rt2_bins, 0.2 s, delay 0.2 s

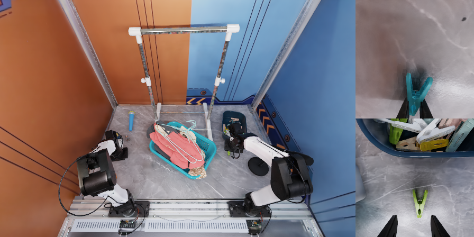R 318 -268 63, 33 -8 -94, -24 -97 0, 43. L 277 406 18, 19 5 -98, 17 -98 -2, 14. Camera -127 57 878, 64 0 -76, 0 -100 0

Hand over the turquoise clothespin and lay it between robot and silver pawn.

0 128 128 128 128 128 128 138 127 128 127 128 128 128 255
